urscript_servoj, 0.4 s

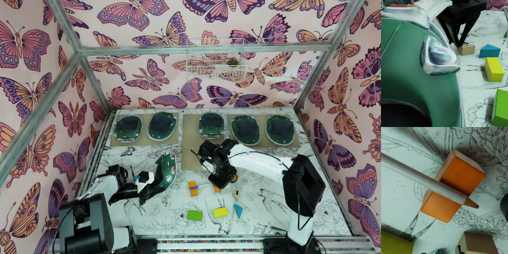R joints 48 108 83 -68 1 3, 226 -57 80, -4 -5 -100, 70 -72 0, 24. L joints 14 79 32 -53 76 99, 197 185 135, 21 -95 -23, -98 -21 0, 21. Camera -116 61 883, 63 1 -77, -1 -100 -2
servoj([0.8360, 1.8935, 1.4472, -1.1858, 0.0121, 0.0585]) # right
rq_move(192) # right
servoj([0.2510, 1.3752, 0.5594, -0.9190, 1.3270, 1.7356]) # left
rq_move(200) # left

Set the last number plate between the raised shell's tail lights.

servoj([0.7969, 1.7853, 1.3415, -1.1647, 0.0228, 0.4539]) # right
rq_move(191) # right
rq_move(255) # left
